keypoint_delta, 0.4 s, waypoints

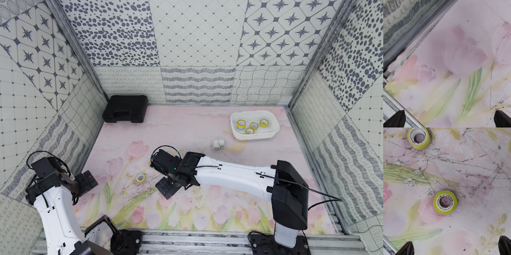R -96 674 283, -31 91 26, 68 2 74, 79. L -446 673 251, -28 91 31, 75 0 66, 93. Camera 805, -2 77 63, 100 3 0

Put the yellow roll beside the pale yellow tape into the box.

R467610505501503500504497509 L500500500500500500500500500
